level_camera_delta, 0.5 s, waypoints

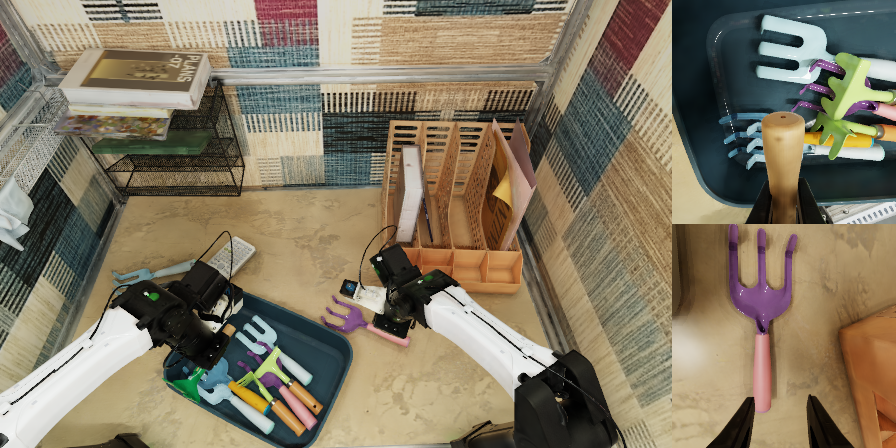R 102 795 402, -13 93 34, 38 -27 88, 39. L -243 761 304, 7 99 13, 86 0 -50, 16. Camera 899, -1 78 63, 100 1 0

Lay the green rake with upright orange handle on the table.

R500500500500500500501 L371517508481489510484
